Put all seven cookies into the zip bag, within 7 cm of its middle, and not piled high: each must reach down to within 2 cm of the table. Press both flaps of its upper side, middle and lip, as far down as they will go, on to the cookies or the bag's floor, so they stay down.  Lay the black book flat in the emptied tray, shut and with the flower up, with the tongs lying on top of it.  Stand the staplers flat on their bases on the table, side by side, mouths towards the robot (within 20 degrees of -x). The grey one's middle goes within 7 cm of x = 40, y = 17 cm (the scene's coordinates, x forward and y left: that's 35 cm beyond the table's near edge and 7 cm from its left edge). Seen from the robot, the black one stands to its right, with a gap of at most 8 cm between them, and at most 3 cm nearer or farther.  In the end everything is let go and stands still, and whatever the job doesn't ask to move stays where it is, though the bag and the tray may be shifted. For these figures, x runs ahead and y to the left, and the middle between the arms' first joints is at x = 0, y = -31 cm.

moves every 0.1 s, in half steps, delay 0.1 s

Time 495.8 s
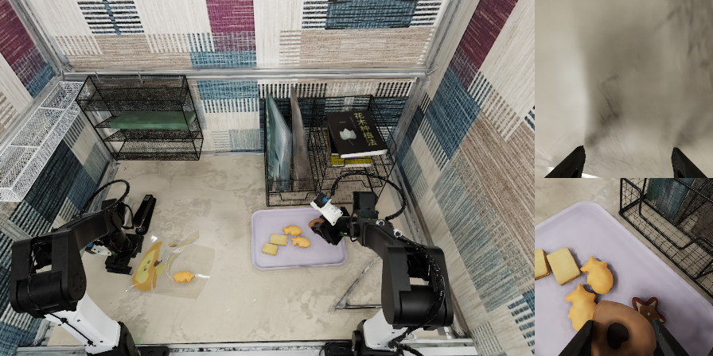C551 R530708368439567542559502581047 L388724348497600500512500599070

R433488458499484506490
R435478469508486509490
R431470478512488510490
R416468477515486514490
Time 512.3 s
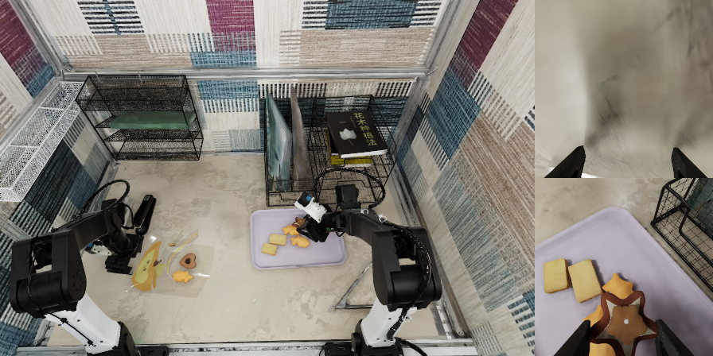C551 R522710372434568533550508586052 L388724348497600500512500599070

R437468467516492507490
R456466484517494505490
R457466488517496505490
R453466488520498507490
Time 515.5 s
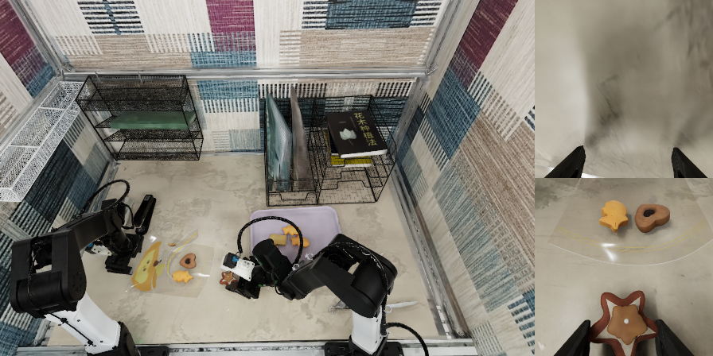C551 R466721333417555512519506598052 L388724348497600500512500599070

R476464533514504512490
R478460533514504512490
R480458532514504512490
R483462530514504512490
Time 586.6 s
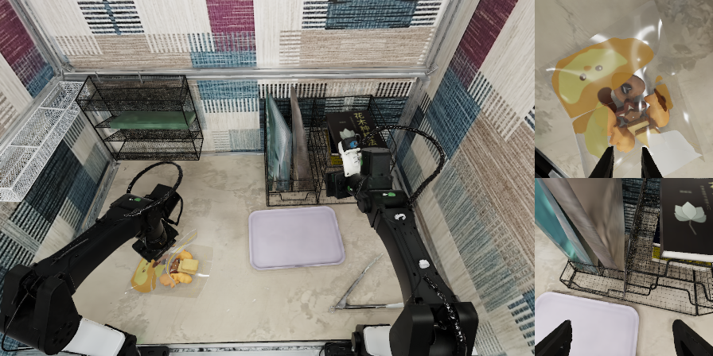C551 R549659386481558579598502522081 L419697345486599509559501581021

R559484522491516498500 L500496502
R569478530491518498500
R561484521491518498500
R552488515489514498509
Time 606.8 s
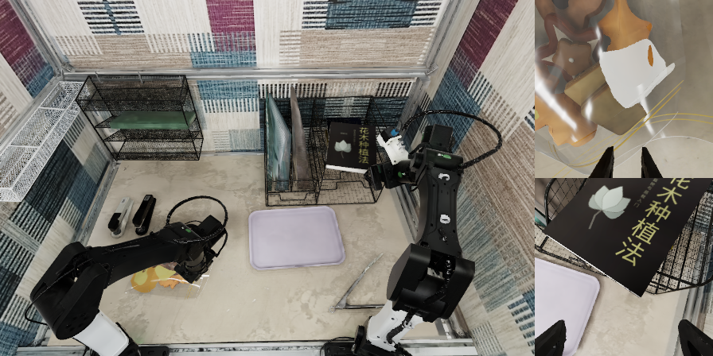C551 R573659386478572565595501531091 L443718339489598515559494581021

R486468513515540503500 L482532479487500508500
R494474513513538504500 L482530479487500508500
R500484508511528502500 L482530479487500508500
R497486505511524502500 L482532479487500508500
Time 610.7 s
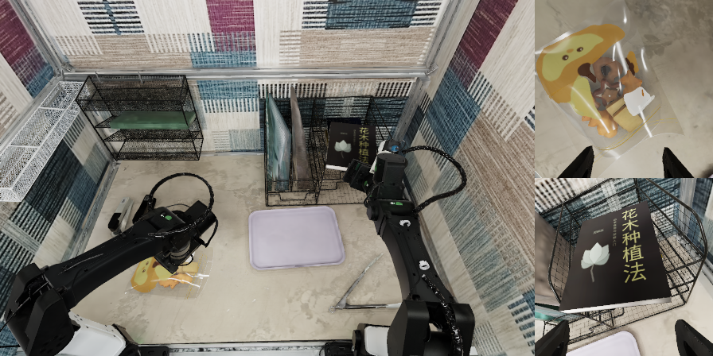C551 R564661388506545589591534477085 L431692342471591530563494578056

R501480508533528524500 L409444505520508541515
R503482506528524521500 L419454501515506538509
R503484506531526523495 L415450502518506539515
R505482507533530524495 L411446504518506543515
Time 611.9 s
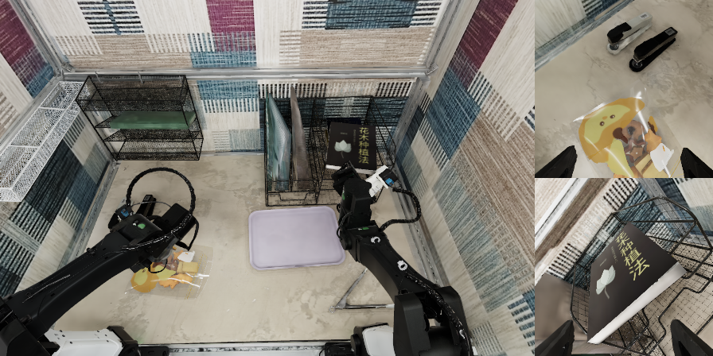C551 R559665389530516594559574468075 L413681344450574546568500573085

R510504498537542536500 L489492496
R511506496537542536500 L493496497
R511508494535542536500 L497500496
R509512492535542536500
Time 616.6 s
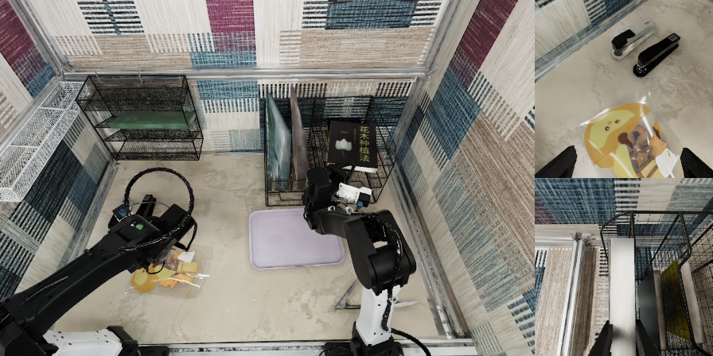C551 R561671402573501568499600499018 L412680344448572546568502573085

R512466453504486497490
R511458431504486497490
R513458408506488499490
R514460402508490500490
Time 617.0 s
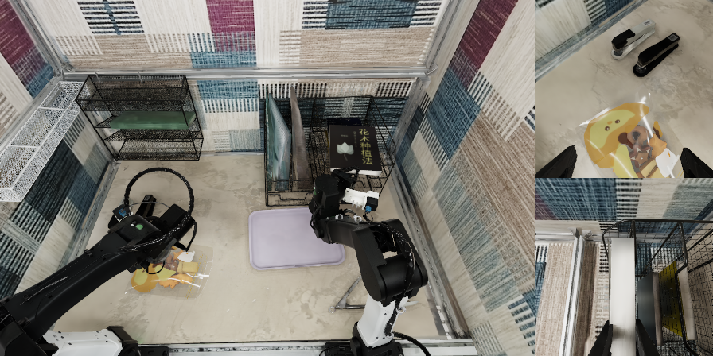C551 R564670392565502576501600496018 L412680344448572546568502573085

R514462420511496502490
R512462421511496502490
R513460416513496504490
R512462422513498504490
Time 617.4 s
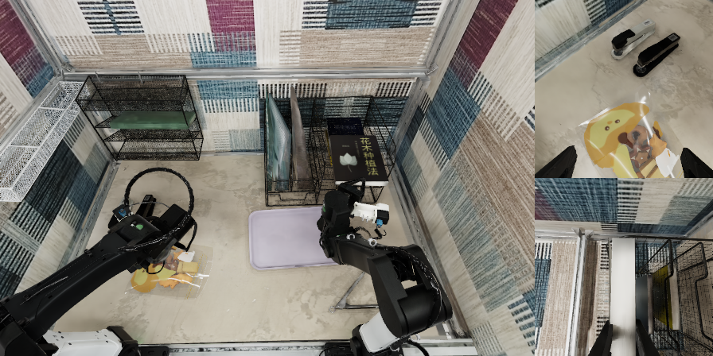C551 R565670380561503579502600495018 L412680344448572546568502573085

R513462426513496506490
R514464432513496506490
R516466424513494506490
R518466421515492505490
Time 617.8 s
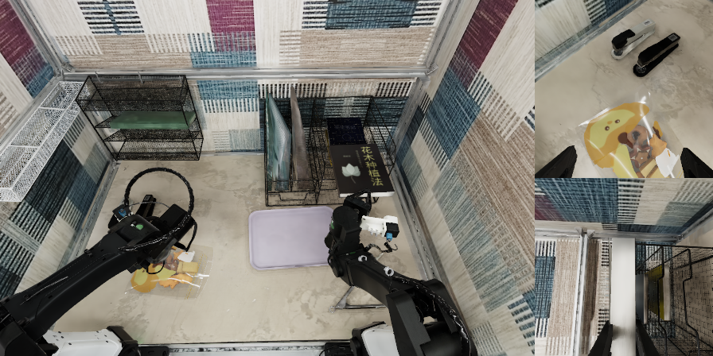C551 R566669372557504582502600494018 L412680344448572546568502573085

R518468423515492505490
R516470424516490507490
R516470424516488507490
R516474424516488507490
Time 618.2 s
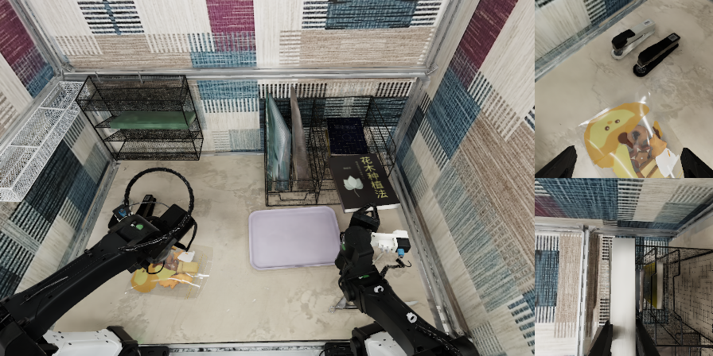C551 R568669359548504588503600494018 L412680344448572546568502573085

R508480444511478506490
R497488464507468505490
R485496486503458504490
R471504499503452504490
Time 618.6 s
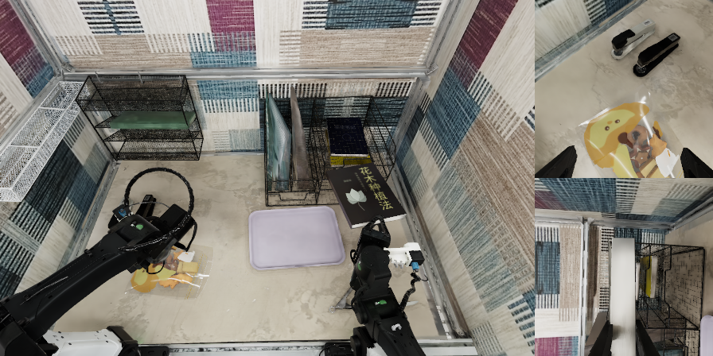C551 R569673353537510592505599488018 L412680344448572546568502573085

R461486507509446506490
R455460510522444508490
R454434515530444507490
R450420517536442506490
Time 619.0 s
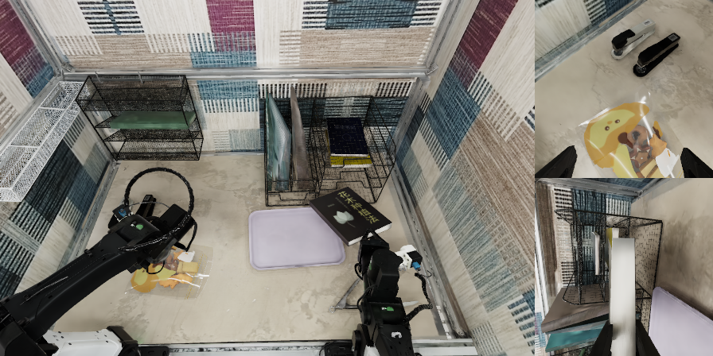C551 R566688352513528595505595471018 L412680344448572546568502573085

R451418521537442501490
R449416524538440499490
R449412530542440494490
R449408532543440492490
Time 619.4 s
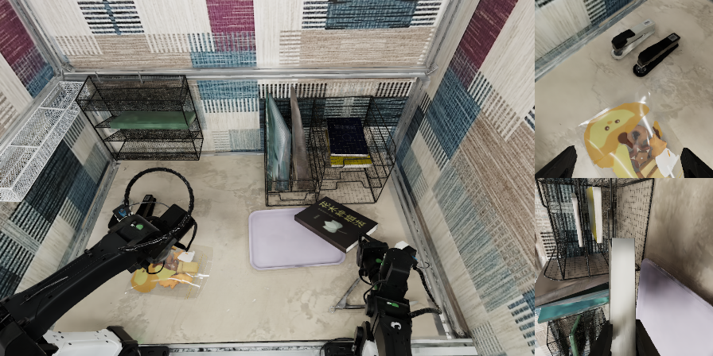C551 R560696353482537591505593463018 L412680344448572546568502573085

R447408541549440489490
R444404551552440486490
R445404563556440483490
R448402569558442483490
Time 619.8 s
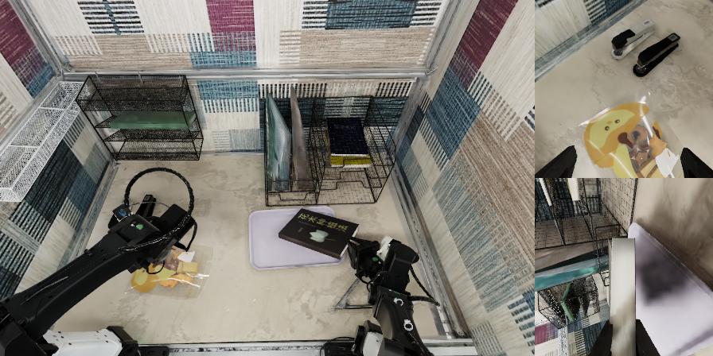C551 R552701356456537582510592463018 L412680344448572546568502573085

R448402573558440483490
R446410569556440485490
R447420565552442486490
R451432554547448489490
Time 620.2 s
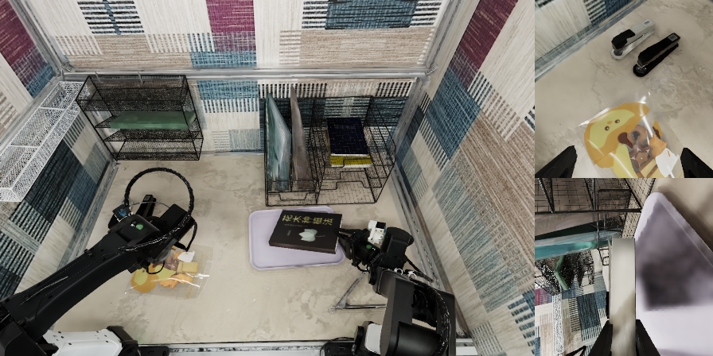C551 R545701364436533570521595475018 L412680344448572546568502573085

R457438545541456490490
R469436532537470493490
R475442527532474496490
R476448525526476499490
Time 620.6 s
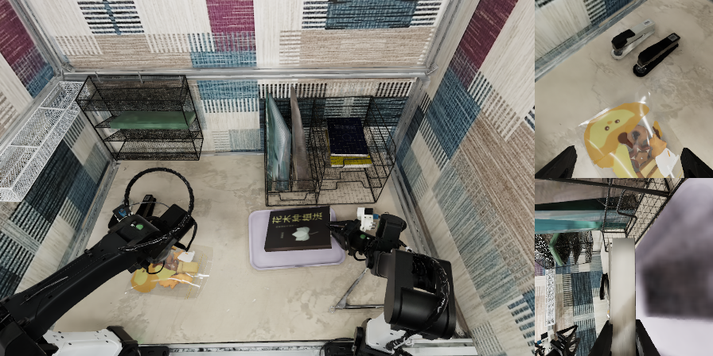C551 R541701367428530563527595485018 L412680344448572546568502573085

R477454527522476500490
R477454527522478500490
R478452522521478502490
R478454522521478502490
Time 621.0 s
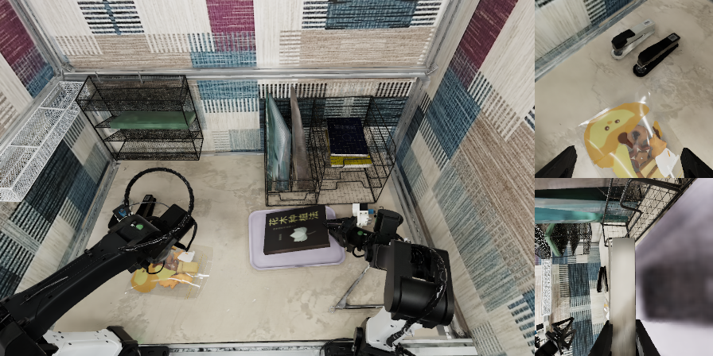C551 R539702369424531558529595487018 L412680344448572546568502573085

R478454522519478503490
R481452518519482503490
R484450513519486505490
R486448511517488505490
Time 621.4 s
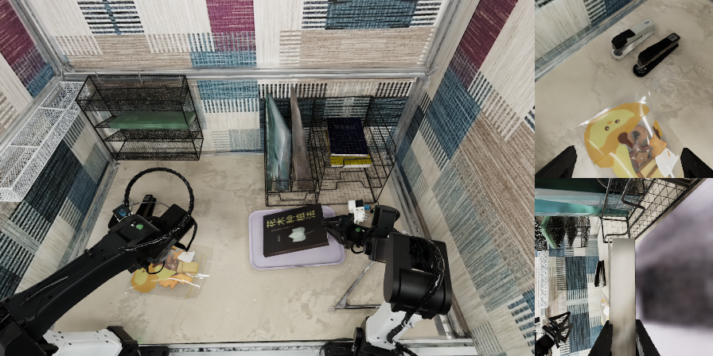C551 R538703370422531554531595490018 L412680344448572546568502573085

R488448510517490505490
R488448512518492507490
R488448514518492507490
R490450514517492505490
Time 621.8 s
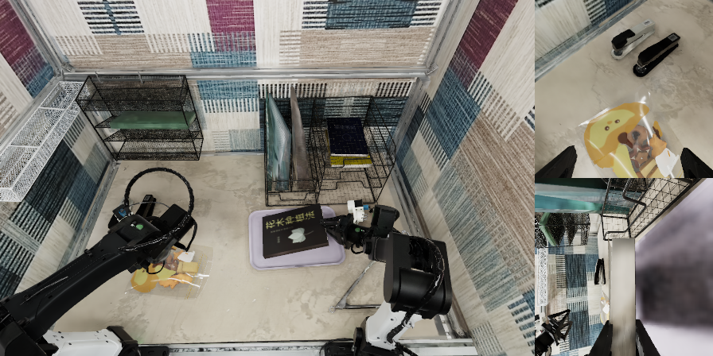C551 R537701370420529552530595492018 L412680344448572546568502573085

R494458511515494503490
R499470506511498502490
R500482502506500501490
R500492500
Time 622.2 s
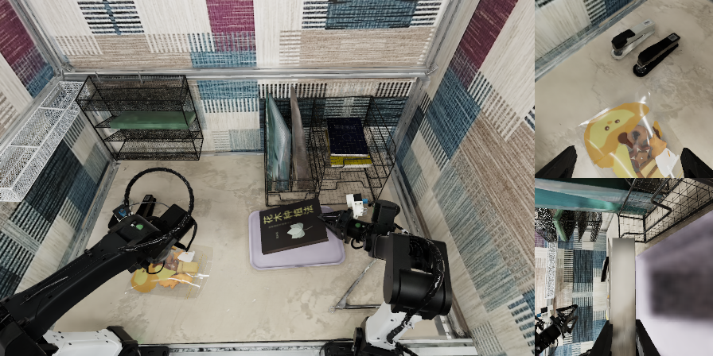C551 R536697372418525552528596498018 L412680344448572546568502573085

hold
R502504500
R502506500
R502506500
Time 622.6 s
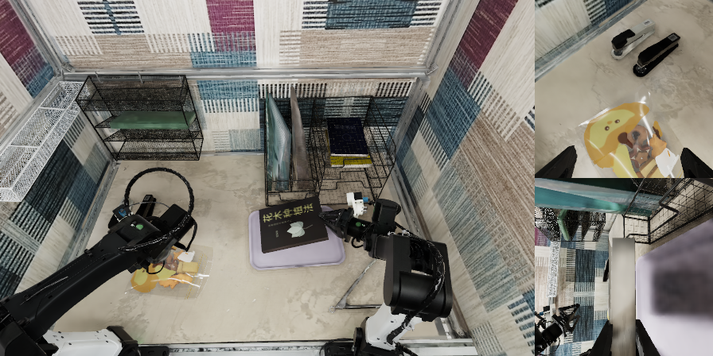C551 R536696372418524552528596499018 L412680344448572546568502573085

R502506500
R502506500
R502506500
R502506500
R502506500
R502506500
R502532500
R502558500
R502570500
R502572502
R503554504
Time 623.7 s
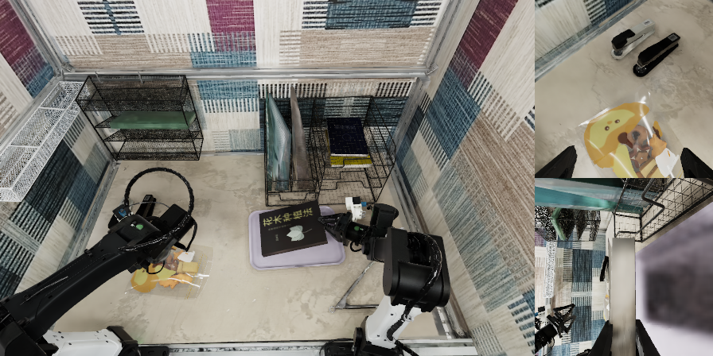C551 R536704371418525551527596496018 L412680344448572546568502573085

R501542506
R501536506505502493514
R500534502502502489500
R500532500501500484515
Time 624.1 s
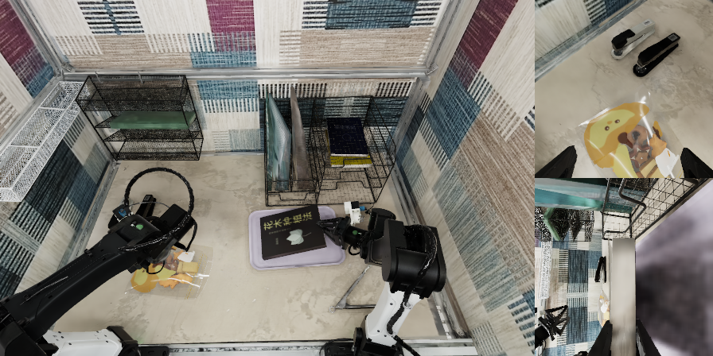C551 R536707372418525552528596499031 L412680344448572546568502573085

R500540500500502480500
R504548501498502466508
R511550502499504453506
R523544504500504447507
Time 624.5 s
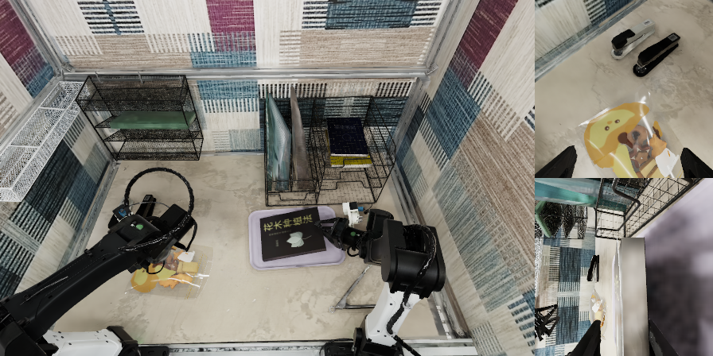C551 R536711371421532552538593500040 L412680344448572546568502573085

R533540504500504445500
R545538504498504447500
R551538503497504452500
R540534499495502464500
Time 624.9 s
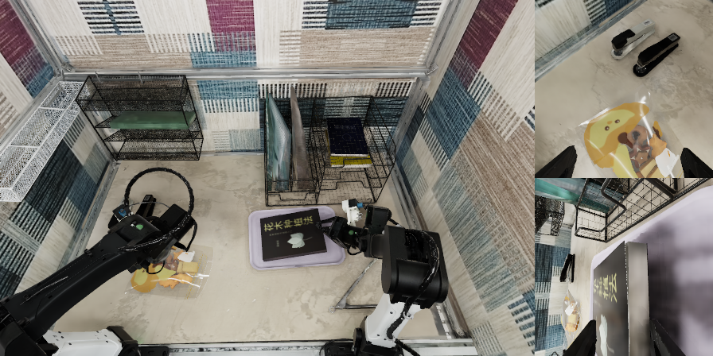C551 R539712372429547553557582504043 L412680344448572546568502573085

R530532496493502475500
R530514488488504482500
R534492486487506486500
R538468487490506488500
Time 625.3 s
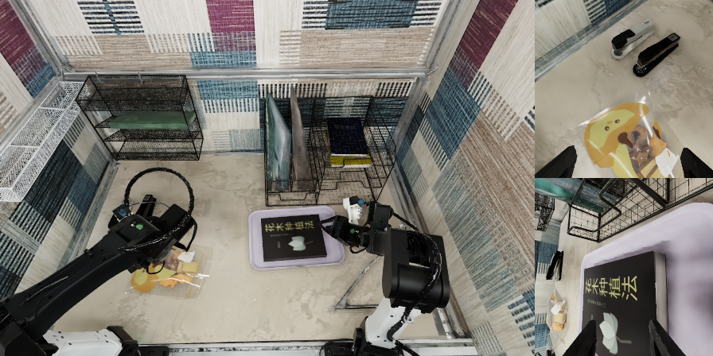C551 R542708372431549553561579505043 L412680344448572546568502573085

R538458487490504488500
R534468463481510483500
R532476441472516479500
R528496420462524470505
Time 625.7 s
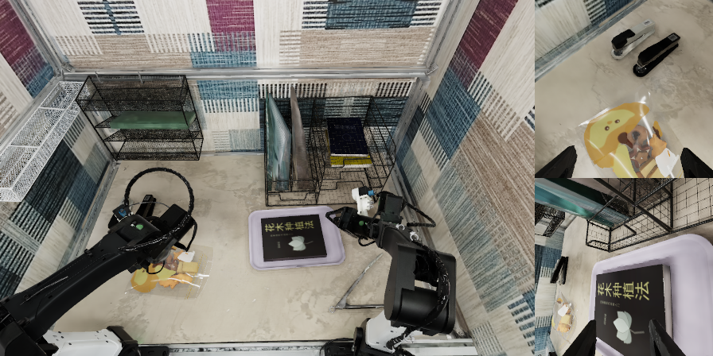C551 R545695369436552557565575504044 L412680344448572546568502573085

R531514415457532463505
R532534409452538460505
R533546404448542459500
R533554396443544458500
